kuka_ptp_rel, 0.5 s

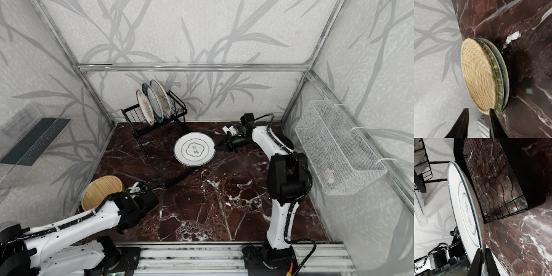R joints 7 118 98 -56 -60 18, 414 -109 169, 2 87 -49, -4 -49 -87, 5. L joints -43 69 32 -63 -56 -16, 188 316 101, 50 67 -55, -28 -47 -84, 23. Camera -49 -60 795, 64 0 -77, 0 -100 0

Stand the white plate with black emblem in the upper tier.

R: GRIP(0.0)
L: PTP_REL {A1 -8.55, A2 0.73, A3 5.31, A4 -0.42, A5 -1.96, A6 5.56}
L: GRIP(24.1)
